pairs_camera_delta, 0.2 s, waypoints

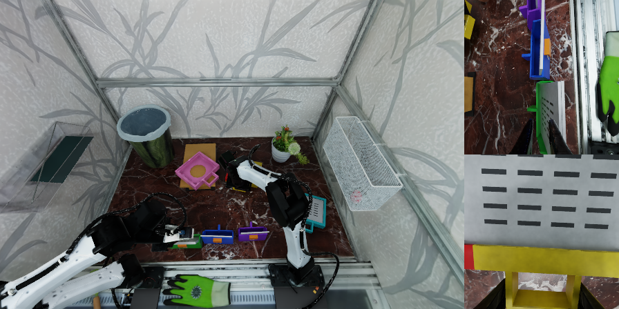R 37 154 946, 9 43 90, 97 16 -17, 64. L -184 288 695, 52 37 77, 2 90 -44, 16. Camera 893, 0 -64 -77

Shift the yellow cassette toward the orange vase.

R: position x=-7 y=-1 z=+4 rotation rx=+1.1 ry=-1.0 rz=+1.5 grip=-14 | L: position x=+0 y=+0 z=+0 rotation rx=+0.0 ry=-0.1 rz=+0.1 grip=+1
